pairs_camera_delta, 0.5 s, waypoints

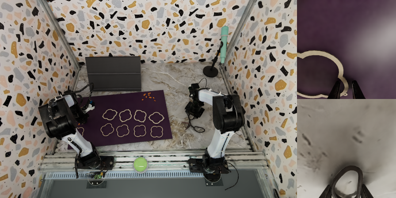R 278 108 1027, 1 57 82, 80 48 -35, 39. L -408 142 1011, 1 56 83, 85 43 -31, 15. Camera 928, -2 -57 -82

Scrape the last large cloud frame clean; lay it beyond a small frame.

R: position x=-3 y=-25 z=-35 rotation rx=-0.1 ry=-0.1 rz=+0.1 grip=-39 | L: position x=+1 y=+0 z=+0 rotation rx=-0.2 ry=+0.0 rz=+0.1 grip=-15
